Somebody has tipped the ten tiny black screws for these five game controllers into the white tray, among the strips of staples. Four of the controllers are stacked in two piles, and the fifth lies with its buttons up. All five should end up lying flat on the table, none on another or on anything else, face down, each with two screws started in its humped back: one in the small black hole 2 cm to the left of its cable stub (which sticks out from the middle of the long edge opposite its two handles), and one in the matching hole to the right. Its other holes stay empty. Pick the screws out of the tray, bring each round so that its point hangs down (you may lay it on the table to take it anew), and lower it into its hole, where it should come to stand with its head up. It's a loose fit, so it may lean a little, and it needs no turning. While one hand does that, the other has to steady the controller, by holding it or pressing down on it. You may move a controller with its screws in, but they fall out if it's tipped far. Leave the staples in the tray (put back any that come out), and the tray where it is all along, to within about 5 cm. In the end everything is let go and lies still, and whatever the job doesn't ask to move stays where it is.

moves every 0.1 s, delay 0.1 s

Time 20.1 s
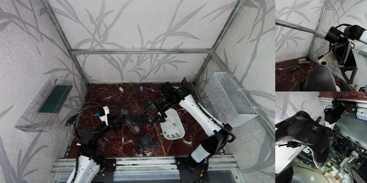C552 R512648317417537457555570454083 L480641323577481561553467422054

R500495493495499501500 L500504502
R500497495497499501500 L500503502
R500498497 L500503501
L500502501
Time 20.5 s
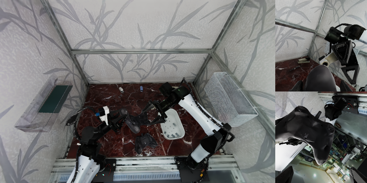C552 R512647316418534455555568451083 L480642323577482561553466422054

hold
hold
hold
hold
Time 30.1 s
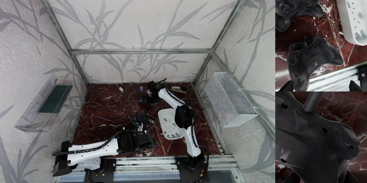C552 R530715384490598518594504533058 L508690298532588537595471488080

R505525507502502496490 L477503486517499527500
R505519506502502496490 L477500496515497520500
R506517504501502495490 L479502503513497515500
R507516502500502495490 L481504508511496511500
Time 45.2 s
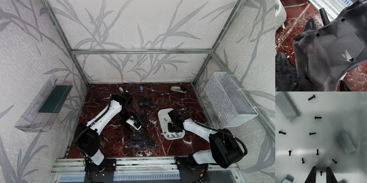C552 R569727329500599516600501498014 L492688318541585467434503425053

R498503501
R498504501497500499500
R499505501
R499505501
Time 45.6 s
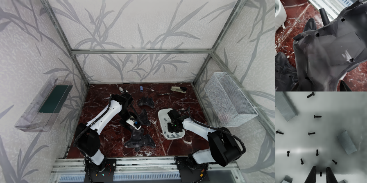C552 R569728329501599513600500498014 L492688318541585467434503425053

R499505501
R499505501
R499505500
R499505501
R499505501
R499505501
R499505501
R499505501
R499505501
R499505501
R499505501
R499505501
R499502500500500501500
R499499500502500501500
R499499500502500501487
R499500500502500501487
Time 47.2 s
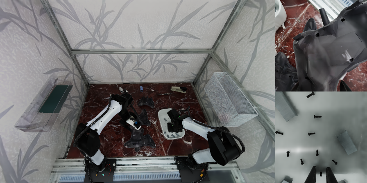C552 R568728329501599513600500498009 L492688318541585467434503425053

hold
hold
hold
hold
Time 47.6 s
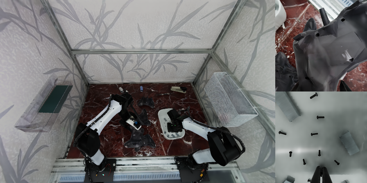C552 R568728329500599514600500499002 L492688318541585467434503425053

hold
hold
R501493499
R501487499
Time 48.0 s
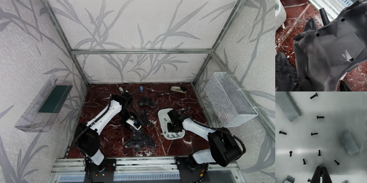C552 R568728329499599515600501499002 L492688318541585467434503425053

R501487499
R501488501
R500490504
R499491505
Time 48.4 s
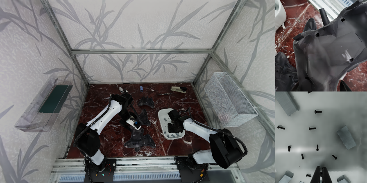C552 R569727328500599513600500499002 L492688318541585467434503425053

R498491506
R498491507
R499492506
R500495503
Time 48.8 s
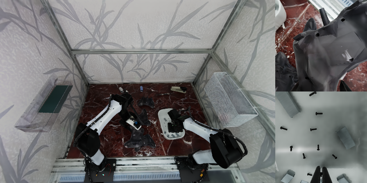C552 R568725329500599514600500499002 L492688318541585467434503425053

R501498500
hold
hold
hold
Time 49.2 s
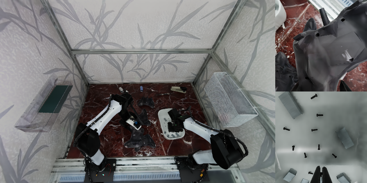C552 R568724329500599514600500499002 L492688318541585467434503425053

hold
R499477501502498502500
R499454501504496503500
R492443497509491507500
R487447489510487509500
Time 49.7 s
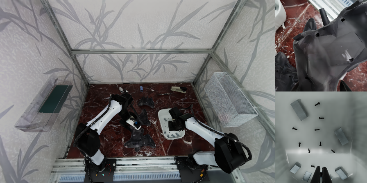C552 R568716331497598520600503500002 L492688318541585467434503425053

R483466477509483510500
R478478474508481510500
R474485476510480511500
R474490477510480511500
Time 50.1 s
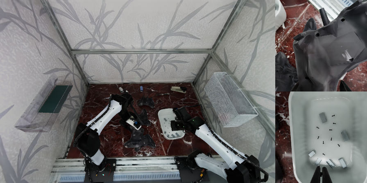C552 R563700327484592534598512515002 L492688318541585467434503425053

R473492479511481511500
R471489483513481513500
R469487486515481514500
R468485488516481514500
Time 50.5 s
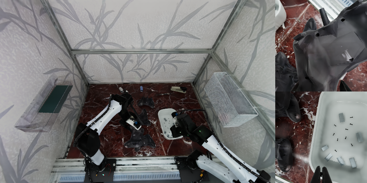C552 R558696319468585541592518535002 L492688318541585467434503425053

R467484488516481514500
R466483489517481515500
R466482489517481515500
R466480489518481515500
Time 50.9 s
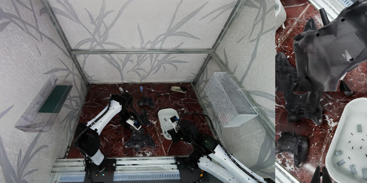C552 R550691314450573546582522554002 L492688318541585467434503425053

R465477489518481516500
R465477489518481516500
R466475489519481517500
R465473488520480517500
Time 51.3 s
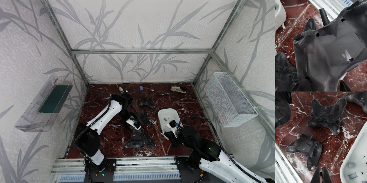C552 R543686308434559546568522570002 L492688318541585467434503425053

R465471488520480517500
R465469487520480518500
R465468486521480519500
R465467484521480519500
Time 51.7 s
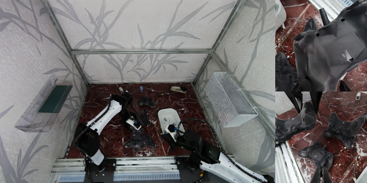C552 R535682304420544540551517584002 L492688318541585467434503425053

R465467483521480519500
R467466485520482519500
R474471489517485517500
R476477492514488514500
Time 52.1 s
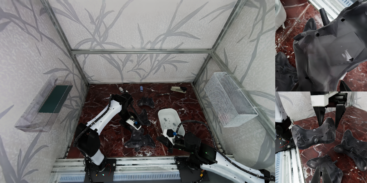C552 R527677299409528531534508593002 L492688318541585467434503425053

R477481494512490513500
R478485495510491511500
R481486496509492510500
R484485496509493510499
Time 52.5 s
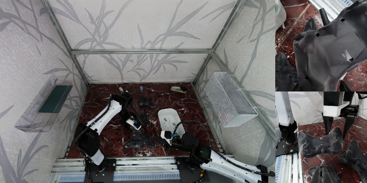C552 R522675299406521526527503596002 L492688318541585467434503425053

R485485495508493511499
R485487495508493510500
R485489495507493509500
R489488495506494509499
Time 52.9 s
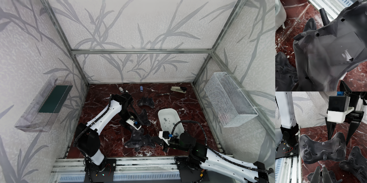C552 R518675299404517523524500597002 L492688318541585467434503425053

R493487494506495508500
R495488494505496508500
R496490494504496506499
R496491495504496506499
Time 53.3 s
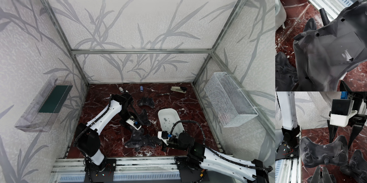C552 R517674299403514522522499598002 L492688318541585467434503425053

R497492496503497506500
R498492496503497505500
R498492498503498504500
R498493499502499503499
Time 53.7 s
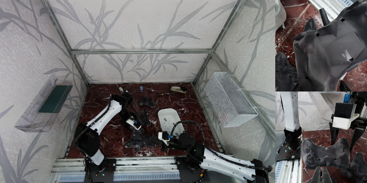C552 R516673298403511520520498598002 L492688318541585467434503425053

R499495500
hold
hold
hold
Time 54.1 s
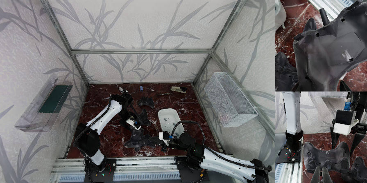C552 R516671297402508519519497598002 L492688318541585467434503425053

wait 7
R495494502502501504499
R490486505504502508500
R486488506504502508500
R486490507503502508499
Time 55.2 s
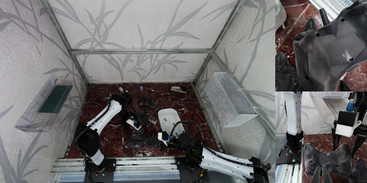C552 R514671297402507518518496598002 L492688318541585467434503425053

R487492507503502507500
R487493506503502506499
R487492505502502506500
R487493505502502506500
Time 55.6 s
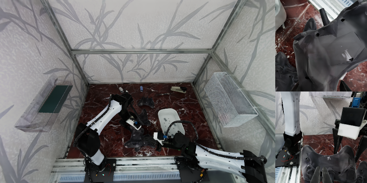C552 R508674298402506518517496598002 L492688318541585467434503425053

R489496505501502504499
R491498505501502503499
R493498504500502502500
R494498504500502502500
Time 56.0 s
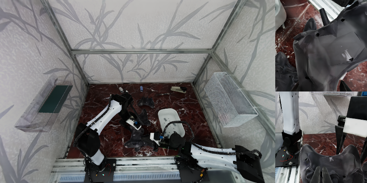C552 R505677298402508517517496598002 L492688318541585467434503425053

R495497504500501501499
R496495504
R497496504500502501500
R497499504
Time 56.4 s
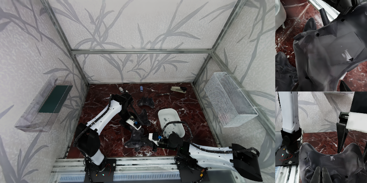C552 R504679298402509517517496598002 L492688318541585467434503425053

R497502504499502499499
R498502504
R498499503
R498499503
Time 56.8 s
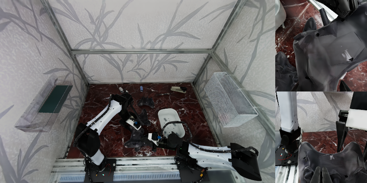C552 R503680299402510518518496598002 L492688318541585467433503426053

R498498503
R499498502
R499498502
R499498502
R499498502
R499498502
R499498502
R499498501
hold
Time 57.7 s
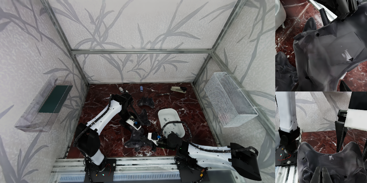C552 R503680299402510519519497598002 L492688318541585467433503426053

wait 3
R500500500
R499502500
R499503500500499500500
R499505500499499499499
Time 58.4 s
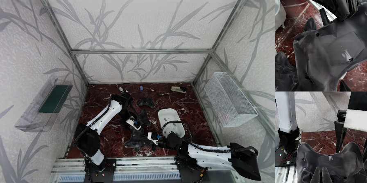C552 R503679300402510519519497598002 L492688318541585467433503426053

R500506500
R501508500
R501508499
R501508499
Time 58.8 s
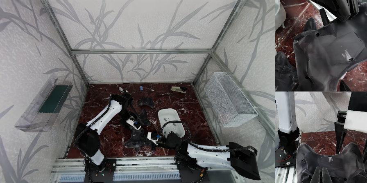C552 R502679300402510519519497598002 L492688318541585467433503426053

R501508499
R502508499
R502508498
R502508498
R502508499
R502508499
R502508499
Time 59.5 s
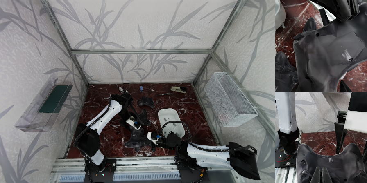C552 R502679300402509519519497598002 L492688318541585467433503426053

R502508499
R502507499
R502507499
R501507499499500497499
